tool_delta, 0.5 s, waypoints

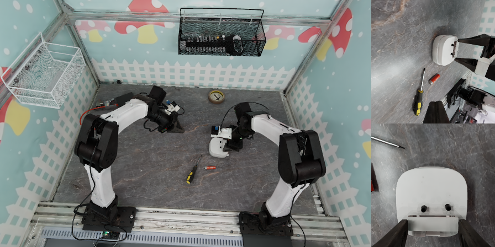R 206 814 448, -35 93 7, 15 -2 99, 56. L -2 741 473, 75 66 -10, 65 -75 -6, 2. Camera 875, 2 82 57, 100 -2 0

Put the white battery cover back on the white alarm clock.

R497498505502500501494 L500500500500500500501
